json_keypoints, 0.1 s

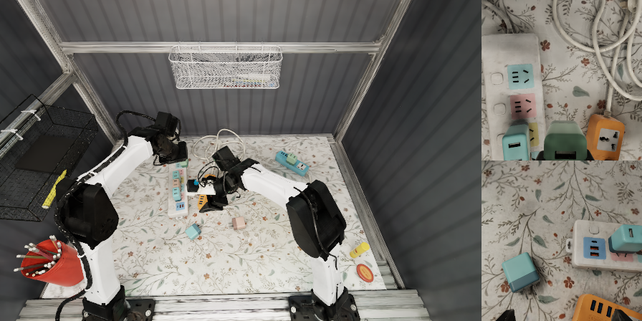R 308 72 130, -13 74 -66, 97 24 9, 67. L 492 167 152, 44 -12 -89, 8 -98 17, 25. Camera -52 -61 793, 63 -1 -77, -2 -100 0
{"right": {"points": [322.8, -16.5, 209.7, 265.3, 61.4, 126.4, 349.9, 82.6, 133.8]}, "left": {"points": [438.7, 180.6, 259.2, 493.5, 144.4, 156.3, 489.8, 189.0, 148.7]}}

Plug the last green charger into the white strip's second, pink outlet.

{"right": {"points": [314.4, 12.0, 188.3, 239.0, 53.1, 93.5, 314.5, 99.4, 94.9]}, "left": {"points": [452.7, 191.5, 239.6, 515.3, 185.9, 136.3, 510.2, 215.3, 135.9]}}
